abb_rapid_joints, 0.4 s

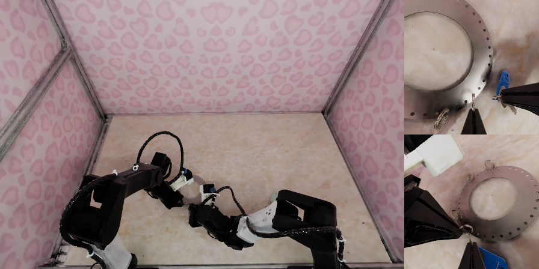R joints 68 113 46 34 25 53, 234 102 38, 66 55 -51, 27 -81 -52, 2. L joints -16 96 49 -37 28 30, 249 150 27, -6 -47 -88, -73 -58 36, 2. Camera -123 56 879, 64 1 -77, -1 -100 -1
T_ROB_R: MoveAbsJ [68.5,113.5,46.0,33.7,25.3,52.7], vmax, fine, tool0;
T_ROB_R: g_MoveTo 1.7;
T_ROB_L: MoveAbsJ [-16.2,96.4,49.3,-37.3,27.9,30.2], vmax, fine, tool0;
T_ROB_L: g_MoveTo 1.6;

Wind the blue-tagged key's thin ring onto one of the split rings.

T_ROB_R: MoveAbsJ [67.3,115.9,46.2,40.1,21.6,50.8], vmax, fine, tool0;
T_ROB_R: g_MoveTo 0.0;
T_ROB_L: MoveAbsJ [-17.1,96.6,50.4,-40.0,26.4,30.1], vmax, fine, tool0;
T_ROB_L: g_MoveTo 0.0;
